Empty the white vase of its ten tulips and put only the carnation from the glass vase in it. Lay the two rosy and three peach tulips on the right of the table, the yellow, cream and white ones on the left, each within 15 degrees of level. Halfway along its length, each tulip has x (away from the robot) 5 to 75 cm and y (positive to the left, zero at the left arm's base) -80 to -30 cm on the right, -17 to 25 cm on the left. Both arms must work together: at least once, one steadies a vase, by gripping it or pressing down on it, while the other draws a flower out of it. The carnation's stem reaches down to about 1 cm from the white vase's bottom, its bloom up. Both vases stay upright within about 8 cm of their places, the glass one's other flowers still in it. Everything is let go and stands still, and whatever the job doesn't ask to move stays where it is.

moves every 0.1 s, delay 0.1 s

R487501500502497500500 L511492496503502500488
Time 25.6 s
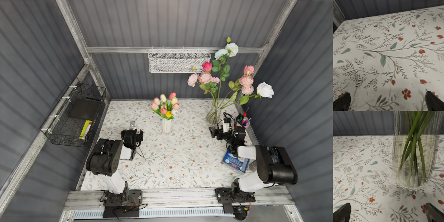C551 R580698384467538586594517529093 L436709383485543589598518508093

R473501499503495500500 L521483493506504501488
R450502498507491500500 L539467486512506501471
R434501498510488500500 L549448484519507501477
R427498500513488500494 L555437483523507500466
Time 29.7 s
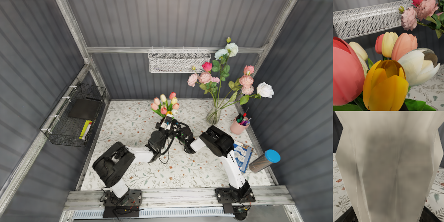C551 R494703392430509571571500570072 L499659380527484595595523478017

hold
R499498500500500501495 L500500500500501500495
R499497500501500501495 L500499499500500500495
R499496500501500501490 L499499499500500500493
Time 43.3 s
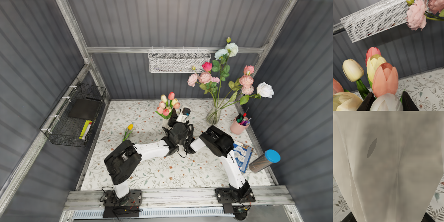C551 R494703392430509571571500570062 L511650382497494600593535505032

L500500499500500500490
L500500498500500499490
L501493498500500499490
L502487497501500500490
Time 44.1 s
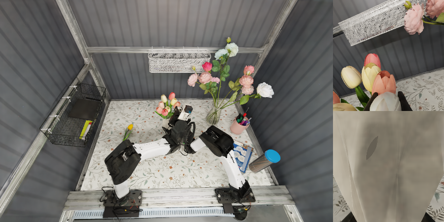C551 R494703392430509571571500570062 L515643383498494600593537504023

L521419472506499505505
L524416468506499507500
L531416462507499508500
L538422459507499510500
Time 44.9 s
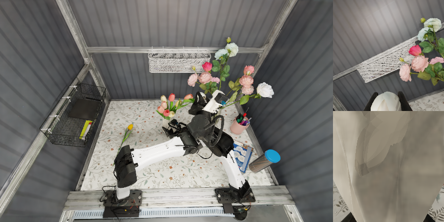C551 R494703392430509571571500571062 L535603361503480598587549507023

L446503439494497499500
L429499453490498493500
L427498478487499488500
L436506495485499488500
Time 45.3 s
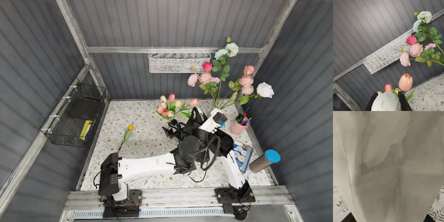C551 R494703392430509571571500571062 L521604344504487599587549503023

L450525506482502492500
L457545515479503498500
L451556522473505498500
L439558523469507495500
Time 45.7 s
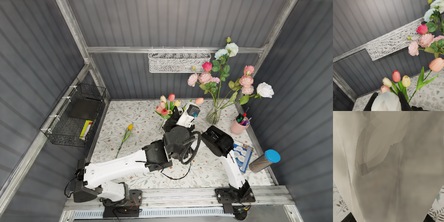C551 R494703392430509571571500571062 L505611349504504600591542495023

L429557523465508491500
L427557520464508489500
L434560519463509490500
L444566518462511491500
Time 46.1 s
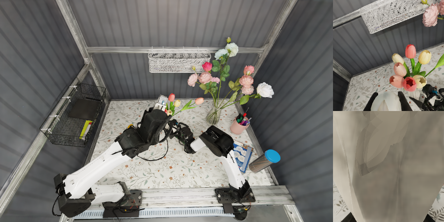C551 R494703392430509571571500571062 L477624362504534594594529485023

L452570519462513493500
L457569519463514493500
L462566522465514495500
L464559525468514495500
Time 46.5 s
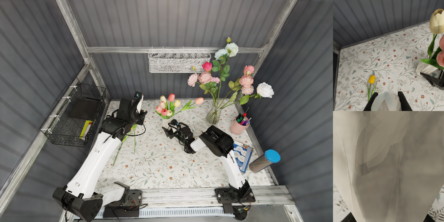C551 R494703392430509571571500571062 L454647372507568573596514478023

L464554528472512496500
L463552530475511498500
L468556532479509500500
L473560535481508501500
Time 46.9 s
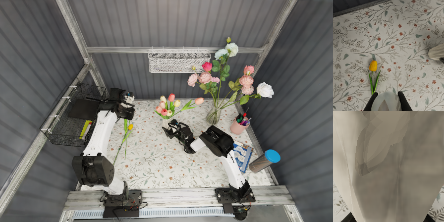C551 R494703392430509571571500571062 L438666385512587548596502472023

L488560533488507501500
L499558532494506501500
L507555528500505501500
L509555529503504501500
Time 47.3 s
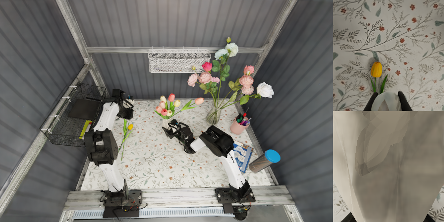C551 R494703392430509571571500571062 L434687394514593535595497470023

L509562527504504501500
L510566526504504501500
L509561521505503502500
L508553519506503502500
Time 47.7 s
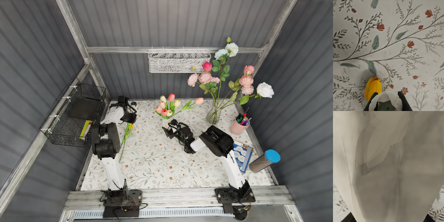C551 R494703392430509571571500571062 L436708399514593533595496469023

L506537515507502502500
L505526513507502502500
L504514511506502502500
L504507508505502502500
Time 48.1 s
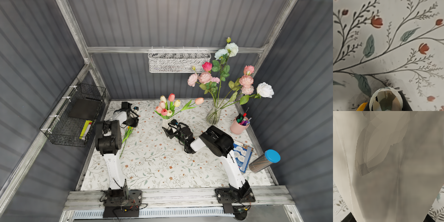C551 R494703392430509571571500571062 L436718401514592536595498468023

L504505505503502501500
L504506501
L504506499
L505507498
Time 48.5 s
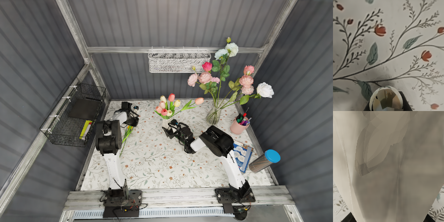C551 R494703392430509571571500571062 L436718403514591539595499468023

L504506498
L504505498
L502504498
L500502499
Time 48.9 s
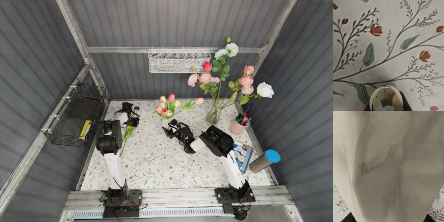C551 R494703392430509571571500571062 L437719403514591538594499467023

hold
hold
hold
hold
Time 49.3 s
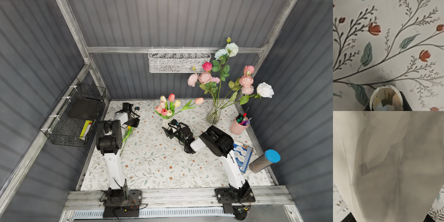C551 R494703392430509571571500571062 L437720403515591538594499467023

hold
R499500500500500500514 L499499499500500501514
R499500500500500500511 L499499500500500501514
R500500500499500500507 L499499499500499501510
R500503500
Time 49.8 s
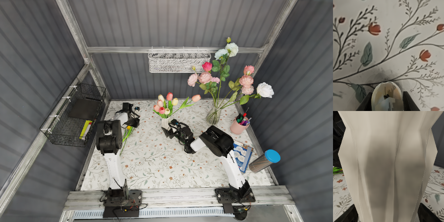C551 R494702392430507571571500571073 L437720403514591538594499466036

R500503500
R500503500
R500503500498500499507 L500485498
R500503500499500499507 L499471495
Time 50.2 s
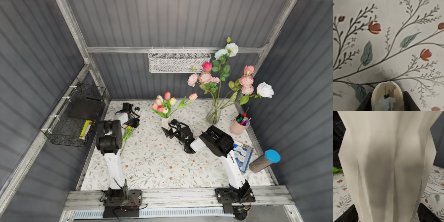C551 R494702392430508571571500571075 L437720402514592538594500466037

R511501488 L507463491505503498500
R522499477 L515455491512505496500
R532491470498501501500 L530456489523510491505
R535479472499502504500 L544463489530514487505
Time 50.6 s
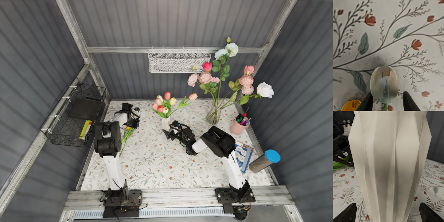C551 R499704386430513570571500571079 L440714396516590540593499464039

R539453478497505510500 L552470491534517484516
R544435482494508516500 L555468498538518482513
R549424486490511519495 L556462503541518480520
R551427487486512519495 L556456504542518478514
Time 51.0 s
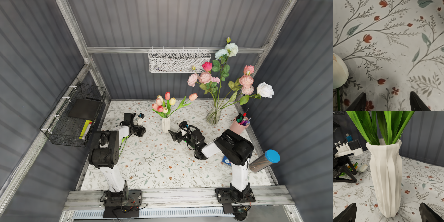C551 R511682378432503573573511567078 L455716386535576555587496450060

R551440487482512518491 L557452504542518475521
R551454487478512516494 L557449502542518473514
R550463488476511515491 L556448499541517472512
R550467489475511515494 L555453494538517472505
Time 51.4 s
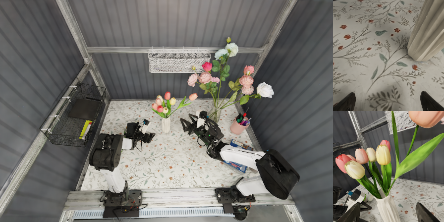C551 R526651372440492580574533559067 L471712382558547566577495436083

R548465491476510515494 L546456493532515475500
R545460492477510516500 L537454494529512478500
R535475495479508512500 L522454499524508484500
R525491498481506509500 L511461500518505489500
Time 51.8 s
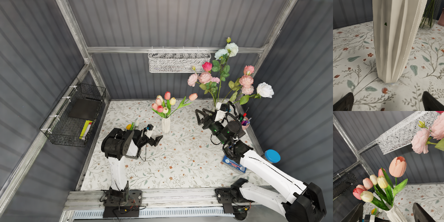C551 R540631368448491585571551549062 L482709379572523566569495427085

R513514504483504503500 L504471501512503493500
R505524507486503500500 L502481500508502496500
R502521507490502499500 L502488499505502497500
R502513507494502499500 L501491499503502498500
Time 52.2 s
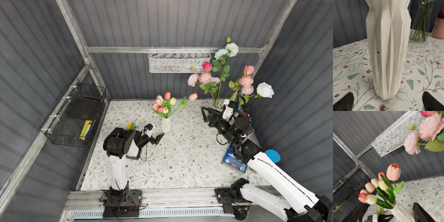C551 R544629366451499587569561540062 L484702380574511566567499426085

R502509506496502499500 L501494499502502498500
R502506506498502500500 L500497499
R501504506
R501502505
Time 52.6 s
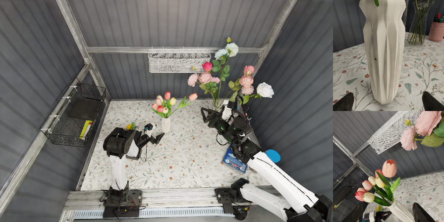C551 R545631367452502588570562537062 L485700379576508565565499424085

R501500503
R501498501 L500502501
R500497500
R500497499
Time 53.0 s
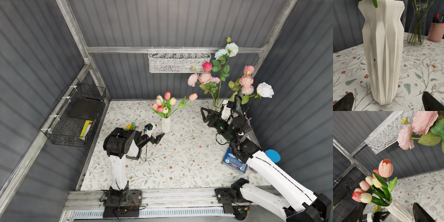C551 R545632368453503588570562536062 L485700379576508565565499424085

R500497499
R499498499
hold
hold
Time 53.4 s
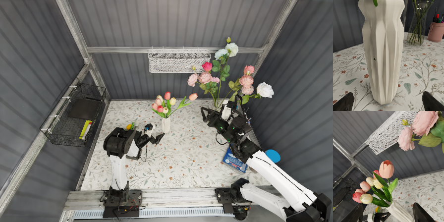C551 R545631368453501588570562536062 L485700379576509565565499424085

hold
hold
hold
L508502512
L517503523
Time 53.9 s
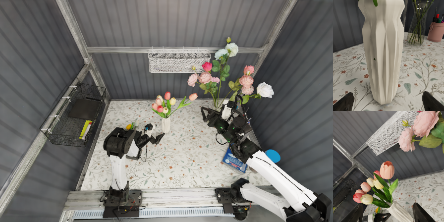C551 R545631368453501588570562536062 L485700380576508565565499424085

L524505530
L528506528
L521507520498498501500
L514506515497497501500
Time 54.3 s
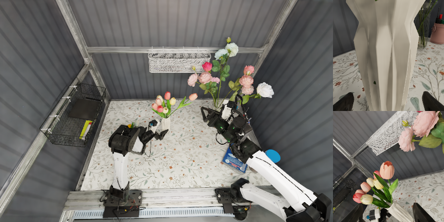C551 R545631368453501588570562536062 L494701388577507563563501423085

L505505509497497501500
L502503506498498500500
L500503503499498500495
L501502502499499500495
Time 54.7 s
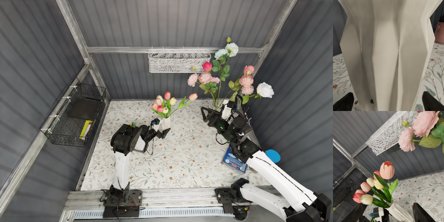C551 R545631368453501588570562536062 L495702390576509564565499424084

L501501502500499500493
L501500502500499500495
hold
hold
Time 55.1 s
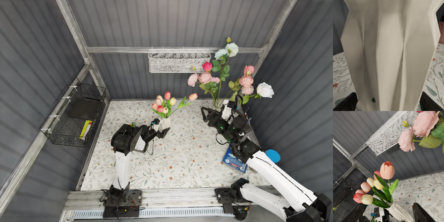C551 R545631368453501588570562536062 L495702391575509565565499424077

hold
hold
L500500500500500500495
L500500500500500500495
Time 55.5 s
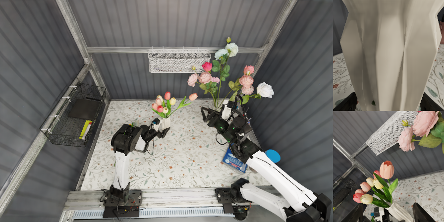C551 R545631368453501588570562536062 L495702391575509565566499425074

L500500499500500500490
L500500500500500500490
L500500499500500500490
L500500500500500500490
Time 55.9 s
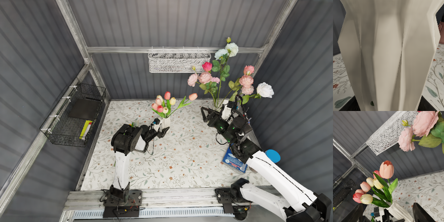C551 R545631368453501588570562536062 L495702391575509565566499424061

L499500500500500500491
L499500500500500500495
R491500513501498496500 L499500500500500500495
R482500527503496493500 L499500500500500500495
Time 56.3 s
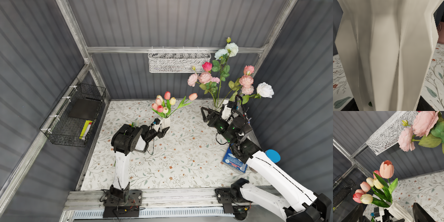C551 R545632368453501588570562536062 L495702391575509565566499424061

R474498537504495493500 L499500500500500500505
R473490538506495494500
R476483532507495497500
R478476529509496500500
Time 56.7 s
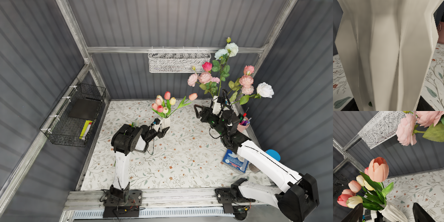C551 R537637380451508587574556537062 L495702391575509565566499424061

R480478527508497501500
R481484526506498501500
R483486522505498500500
R485486520504498501500
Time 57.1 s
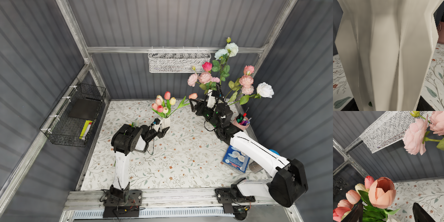C551 R533635389450505587574555539062 L495702391575509565566499424061

R488487515504498501495
R490488511504498501495
R492489507503498501490
R493489504503498501490
